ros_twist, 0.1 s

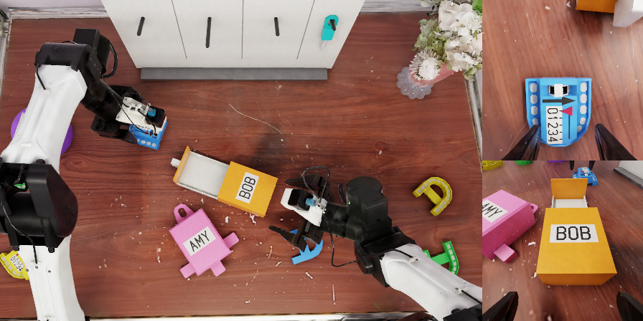R 263 -93 54, 32 82 -48, 93 -38 -2, 95. L 443 219 39, -14 -32 -94, -95 30 4, 53. Camera 159 2 859, 24 -1 -97, -2 -100 1

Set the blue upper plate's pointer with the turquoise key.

right_twist: {linear: {x: 0.000, y: 0.000, z: 0.000}, angular: {x: 0.00, y: 0.00, z: 0.00}}
right_gripper: {position: 0.096}
left_twist: {linear: {x: -0.003, y: -0.014, z: -0.029}, angular: {x: 0.00, y: 0.00, z: 0.00}}
left_gripper: {position: 0.054}
